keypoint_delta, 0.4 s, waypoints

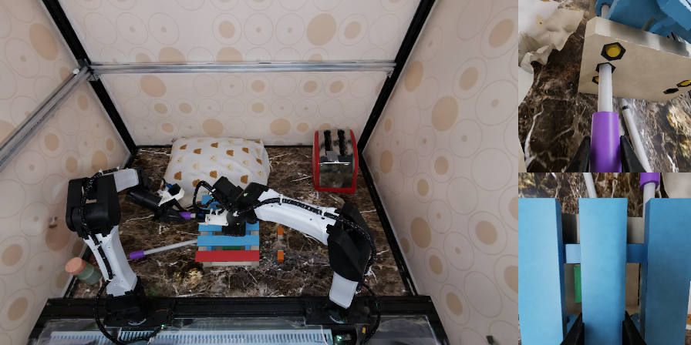R -97 716 374, -33 93 19, -1 -20 98, 32. L -282 784 451, 81 56 -15, 1 -27 -96, 25. Camera 866, 0 76 64, 100 0 0

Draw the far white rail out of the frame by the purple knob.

R500500500500500504500501495 L477500500498505503498502493
